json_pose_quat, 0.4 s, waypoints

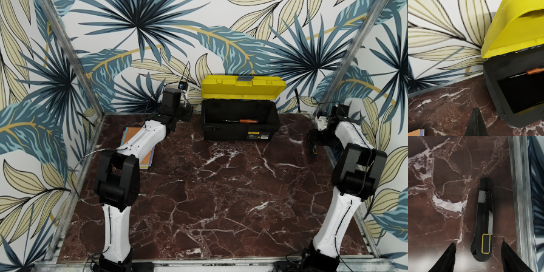R 506 -473 73, 40 -3 -91, -8 -100 0, 55. L 581 106 219, 82 -29 -49, -33 -94 0, 0. Camera -116 48 897, 62 -2 -78, -1 -100 1
{"right": {"position": [0.506, -0.473, 0.073], "rotation": [0.006, 0.978, -0.040, 0.207], "gripper": 0.055}, "left": {"position": [0.581, 0.106, 0.219], "rotation": [0.085, 0.851, -0.147, 0.497], "gripper": 0.000}}

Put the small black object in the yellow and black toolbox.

{"right": {"position": [0.513, -0.484, 0.071], "rotation": [0.015, 0.973, -0.077, 0.215], "gripper": 0.056}}
